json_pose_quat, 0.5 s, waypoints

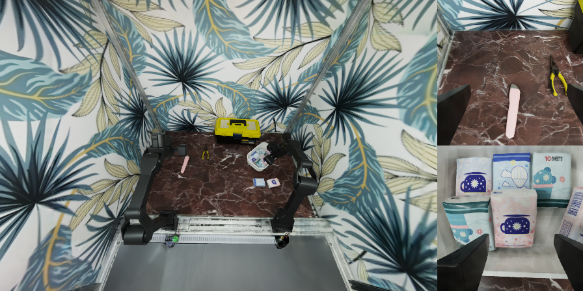R 424 -324 91, 26 29 -92, 69 -73 -3, 58. L 354 302 285, 76 -2 -64, -1 -100 2, 86. Camera -95 40 891, 61 0 -79, 2 -100 1
{"right": {"position": [0.424, -0.324, 0.091], "rotation": [0.086, -0.912, -0.360, -0.178], "gripper": 0.058}, "left": {"position": [0.354, 0.302, 0.285], "rotation": [0.010, 0.907, -0.001, 0.422], "gripper": 0.086}}

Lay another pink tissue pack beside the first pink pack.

{"right": {"position": [0.436, -0.312, 0.051], "rotation": [0.087, -0.906, -0.367, -0.190], "gripper": 0.059}, "left": {"rotation": [0.011, 0.906, 0.000, 0.422]}}
